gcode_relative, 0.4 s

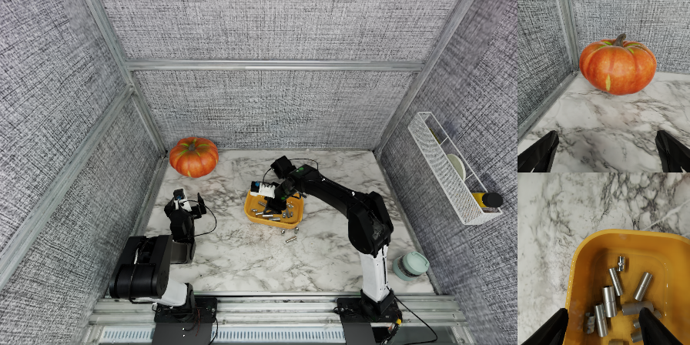R 346 31 105, 1 52 -86, 99 -10 -5, 65. L 366 350 124, 96 23 -18, 23 -97 0, 92. Camera -109 66 872, 63 0 -78, 0 -100 0

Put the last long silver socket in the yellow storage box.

T1 G91 G1 X-28.8 Y-28.7 Z27.4 A-1.8 B0.7 C-12.1 S65.2
